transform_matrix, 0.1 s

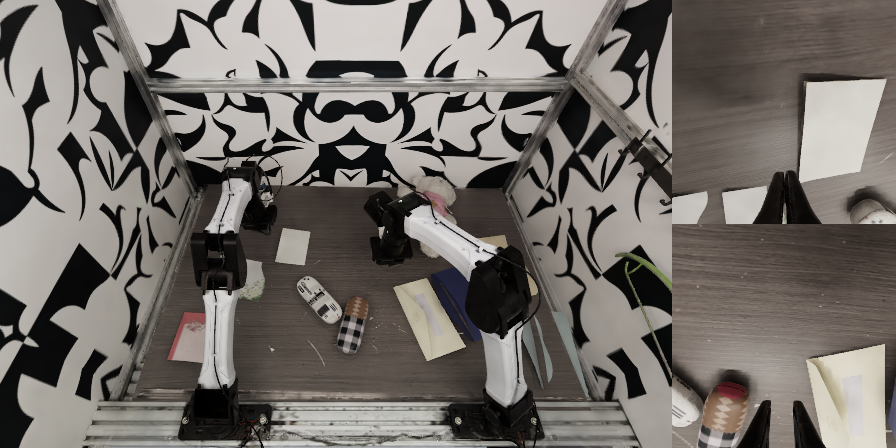R 366 -81 115, 10 1 -100, 7 -100 0, 13. L 507 268 69, 5 -17 -98, -10 -98 16, 0. Camera -123 66 904, 62 -1 -78, 0 -100 1
right matrix: 0.993 0.068 0.095 0.366 0.067 -0.998 0.011 -0.081 0.096 -0.004 -0.995 0.115; gripper: 0.013
left matrix: 0.994 -0.100 0.052 0.507 -0.090 -0.981 -0.170 0.268 0.068 0.165 -0.984 0.069; gripper: 0.000

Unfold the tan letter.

right matrix: 0.995 0.006 0.100 0.394 -0.020 -0.965 0.261 -0.032 0.099 -0.262 -0.960 0.114; gripper: 0.014
left matrix: 0.995 -0.095 -0.022 0.504 -0.097 -0.981 -0.169 0.272 -0.006 0.171 -0.985 0.026
